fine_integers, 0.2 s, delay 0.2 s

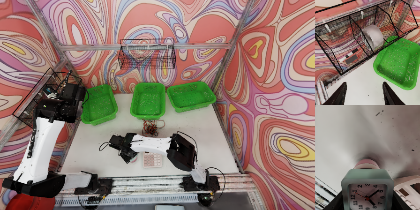R 156 97 79, 14 12 -98, 71 -71 1, 61. L 269 375 394, 48 69 -54, 81 -58 -1, 54. Camera -122 -65 881, 64 0 -77, -2 -100 -1
15555,9721,7921,-28359,-11731,-2775,6096,26920,37500,39433,-21580,-10988,-11688,5448

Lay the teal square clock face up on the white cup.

15563,9767,7929,-28344,-11726,-2793,8170,26925,37496,39436,-21580,-10988,-11689,5426
